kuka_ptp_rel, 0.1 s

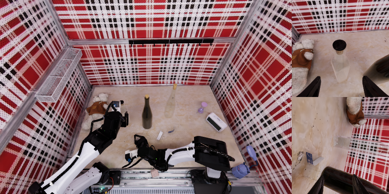R joints 79 105 47 27 39 -70, 194 111 104, 75 52 -40, 32 24 92, 48. L joints -33 50 43 -22 -27 -13, 292 203 254, 90 -6 -44, -7 -100 -1, 70. Camera -120 49 898, 64 0 -77, 0 -100 -1

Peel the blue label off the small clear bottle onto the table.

R: PTP_REL {A1 -0.03, A2 0.07, A3 0.05, A4 0.05, A5 -0.04, A6 -0.03}
R: GRIP(48.6)
L: GRIP(70.3)
